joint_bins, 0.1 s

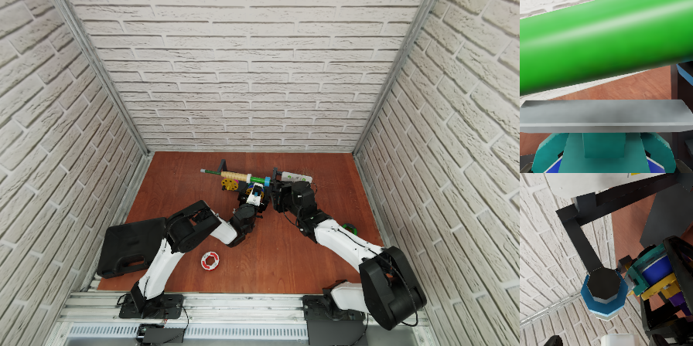R joints 26 76 39 15 -6 107, 365 -111 197, 79 49 -37, -48 10 -87, 55. L joints -49 134 61 70 -38 11, 428 -40 97, 98 -20 -4, -20 -96 -21, 79. Camera -112 -58 881, 63 0 -78, 1 -100 0

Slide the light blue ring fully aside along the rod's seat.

128 128 128 128 128 128 154 128 128 128 128 128 128 188
